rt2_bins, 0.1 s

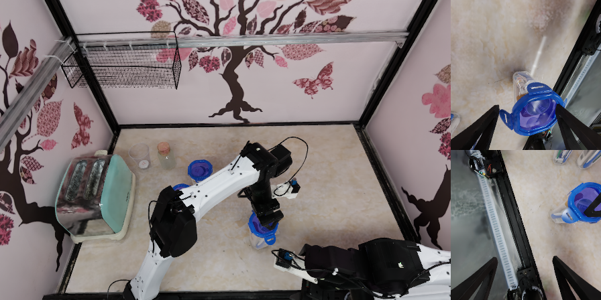R 35 -109 188, 14 47 -87, 95 -30 -1, 83. L 222 -54 150, -18 -17 -97, -93 -31 23, 86. Camera -125 51 882, 64 1 -77, -1 -100 -2

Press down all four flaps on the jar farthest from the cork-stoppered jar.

0 128 128 128 128 128 128 27 130 130 133 133 119 129 18
